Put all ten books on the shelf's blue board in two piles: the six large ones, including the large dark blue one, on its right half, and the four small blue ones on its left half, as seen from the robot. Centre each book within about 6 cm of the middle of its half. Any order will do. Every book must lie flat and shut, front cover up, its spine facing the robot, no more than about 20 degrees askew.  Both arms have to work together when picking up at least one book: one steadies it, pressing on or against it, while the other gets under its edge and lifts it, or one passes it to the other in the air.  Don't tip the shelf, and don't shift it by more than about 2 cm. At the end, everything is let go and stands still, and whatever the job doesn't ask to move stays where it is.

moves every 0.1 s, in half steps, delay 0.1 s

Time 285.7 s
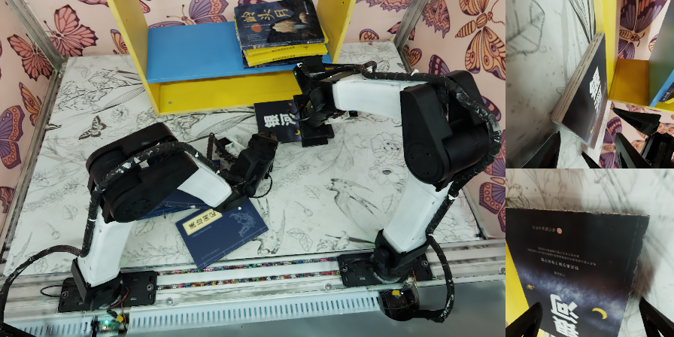C561 R535673379498593536514536408093 L511669366531534589514406532054

R500516504
R502514504
R502508504
R502504502
R500504502
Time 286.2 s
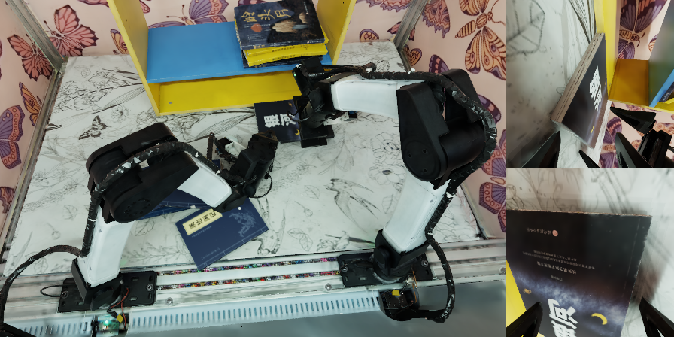C561 R535675379498593536512535407093 L511669366531534589514406532054

R500504500
R500504500
R502504500
R502504498
R502504498
R502504498
R502504498
R502504498
R500504506
R499504514
R499504518
R499504520
R499504518
R499504520
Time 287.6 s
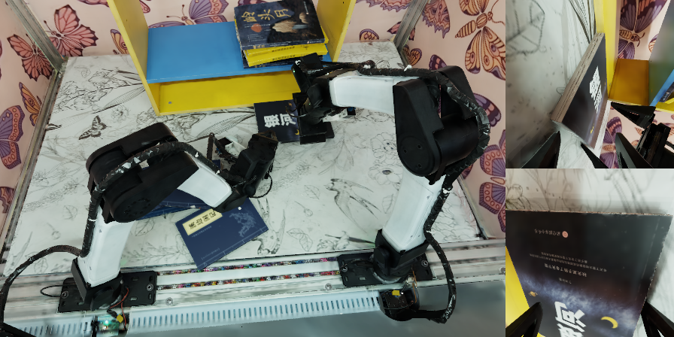C561 R534675381499594534512534407093 L511669366531534589514406532054

R498502522
R498502522
R498500522506498502500
R499500520508498503500
R499500520508498501500
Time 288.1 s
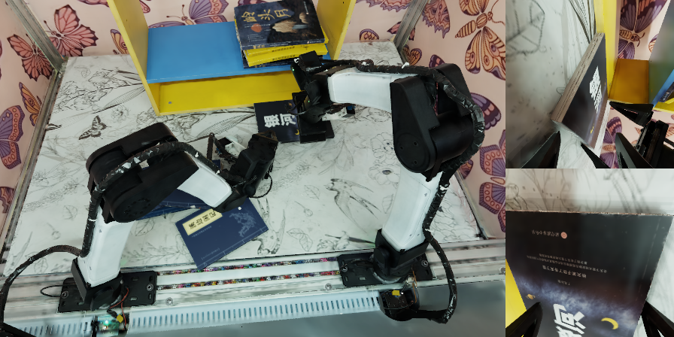C561 R534675381499595532512532406093 L511669366531534589514406532054

R498500522508498501500
R498500522508498501500
R499500520508498501500
R498500522508498501500
R499500520508498501500
R498500522508498501500
R498500522508498501500
R498500522508498501500
R498500522508498501500
R498492522508498501500
R498484522508498501500
R498476524508498501500
R498468524508498501500
R498468524510498501500
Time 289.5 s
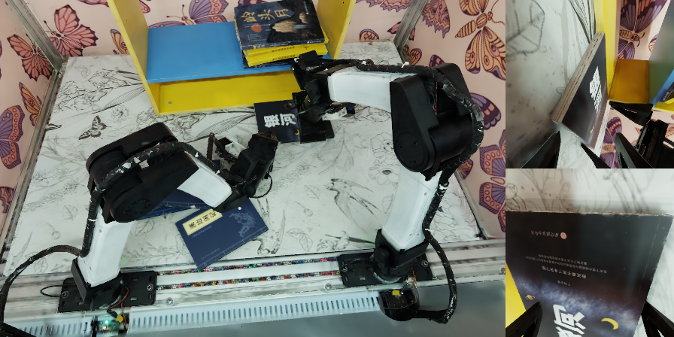C561 R534675381499595531512531406093 L511669366531534589514406532054

R498468524512498501500
R498468524512498501500
R498468524512498501500
R498468524512498501500
R498468524512498501500
R498468524512498501500
R498470522512498501500
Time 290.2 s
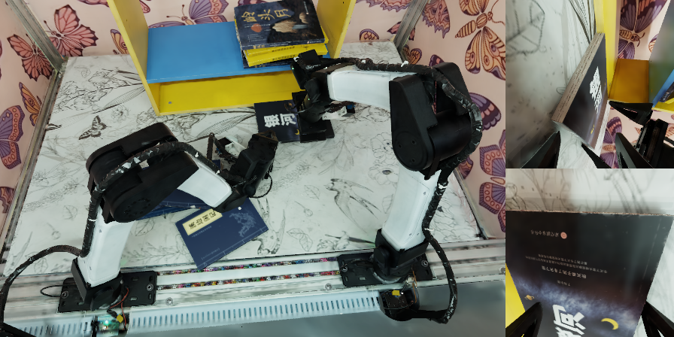C561 R534675381499595530513530405093 L511669366531534589514406532054

R498472522512500503500
R496474522512500503500
R496476522512502503500
R496476522512502503500
R497478520512502503500
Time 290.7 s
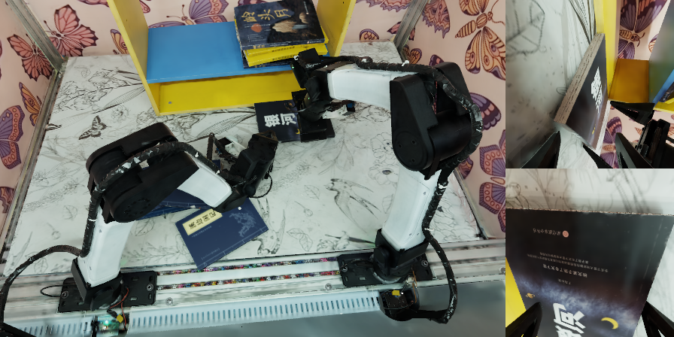C561 R534675381499595530513530405093 L511669366531534589514406532054

R497478520512502503500
R497482520512502503500
R497486520510502503500
R497490520510502503500
R497492520510502503500
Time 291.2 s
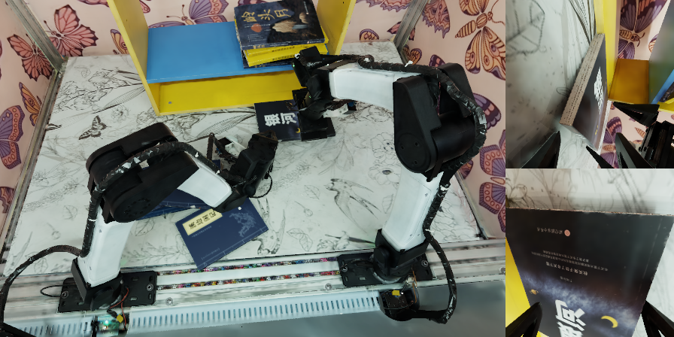C561 R534673381499595531513530406094 L511669366531534589514406532054

R497492520510502503500
R497492520510502503500
R497492520510502503500
R497492520510502503500
R497492520510502503500
R497492520510502503500
R497492520510502503500
R497492520510502503500
R496486524510502503500
R496480526510502503500
R496472528510502503500
R496464528510502503500
R494470528510500503500
R494476528510500503500
R494482526512500503500
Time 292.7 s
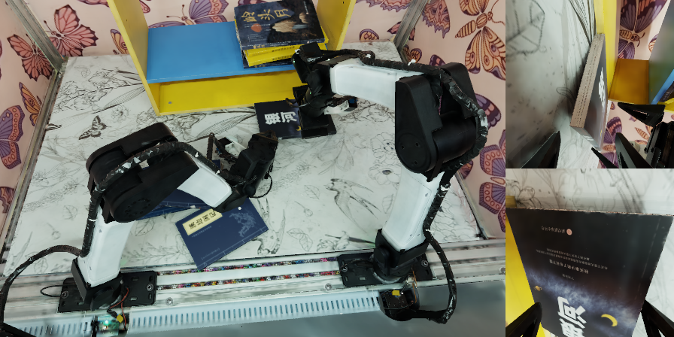C561 R535670382500596530513529405094 L511669366531534589514406532054

R494486526512500503500
R494486526512502503500
R494488526512502503500
R494488526512502503500
R494488526512500503500
R494488526512502503500
R494488526512502503500
R494488526512502503500
R494488526512502503500
R494488526512502503500
R494488526512502503500 L505502516
R494488526512502503500 L512502531
R494488526512502503500 L517504543
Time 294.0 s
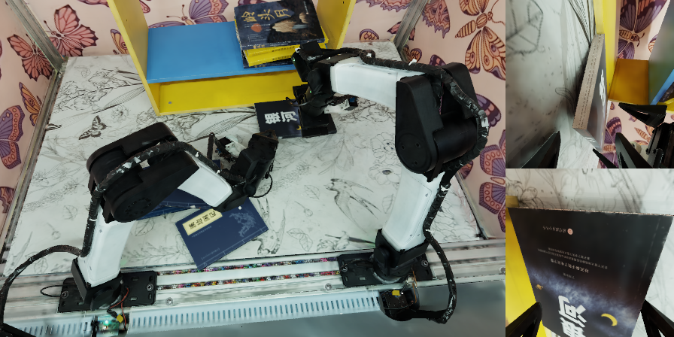C561 R535670382499596530513529405094 L511669368530534589513406531054

R494488526512502503500 L519506546
R494484526512502503500 L512512529498504502462
R494482526512502503500 L507518513498504502462
R494476522512500503500 L500500498499500492464
R493476518508500503500 L498484494499496486479
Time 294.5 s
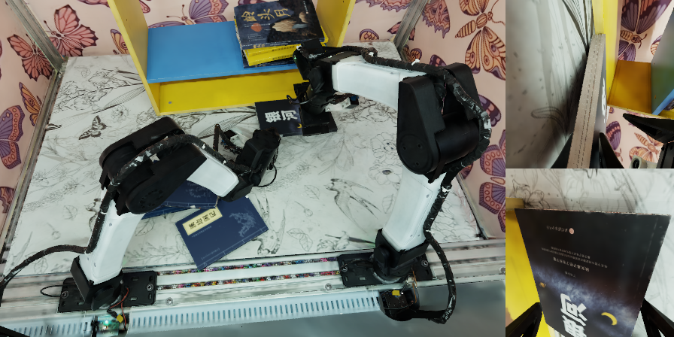C561 R535668383499595531513531406094 L514669374530532590509405531020

R491480511506500502500 L493488485493496485483
R490486505 L490500475487496487487
R490478503 L490488475495500492487
R490472501 L490476479504502500487
R494468500 L491468481512504507490
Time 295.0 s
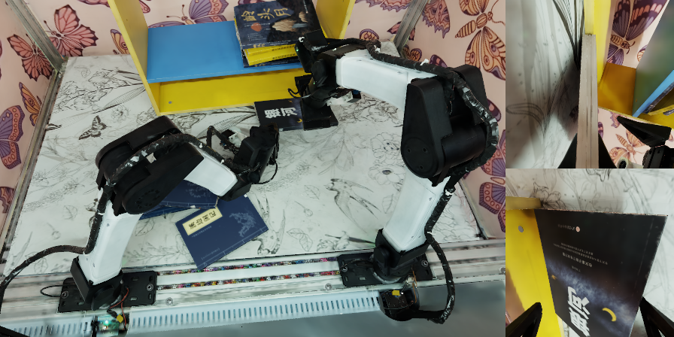C561 R535663384498594534513534407094 L513665374530528591497405530014

R498466498 L497458484517504509490
R516472479 L499462484513506509490
R533482460 L503472482510506507490
R558486448 L505478482508506505490
R575518413475496492500 L509464491508504497490
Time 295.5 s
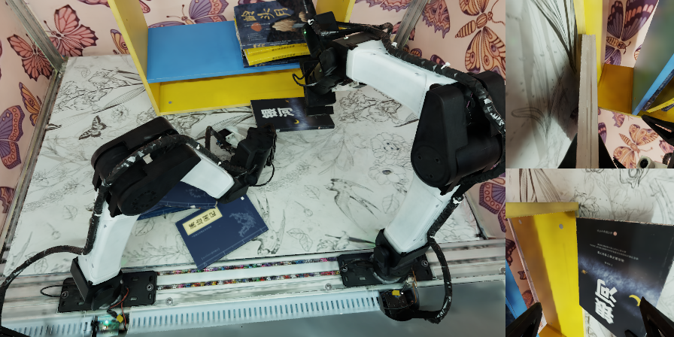C561 R538646390495586551508552415094 L511664373529527592504404527014

R557562402459494489500 L509464491508504495490
R556574398453490490500 L509464491506504494490
R552578394448488492500 L509466493506502494490
R552572392448488494500 L508468497507502492490
R532572396448488496500 L506472502507500490490
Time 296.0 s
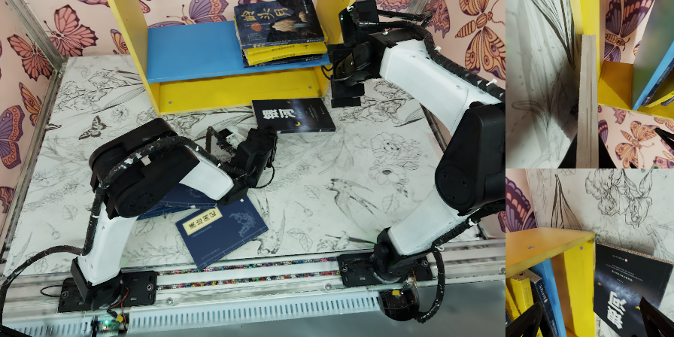C561 R551640389500583555507555417094 L512663372531526592506404526014

R514578397448486500500 L502476506505498492490
R508586398446486500500 L500480506505498492490
R507584400448486502500 L500482506505498492490
R507582400448488502500 L500486504502498494490
R501582402448488504500 L500492502
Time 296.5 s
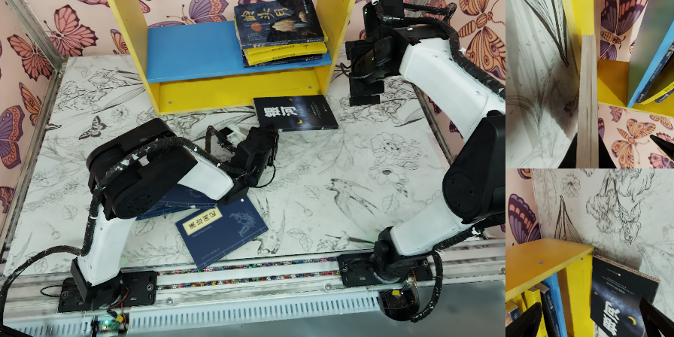C561 R560636387502583555508555417094 L512661372531524592504403524014

R495586403448488504500 L500496502
R493586405447488506500
R491584407449488506500
R491582407449488506500
R485584411449488506500
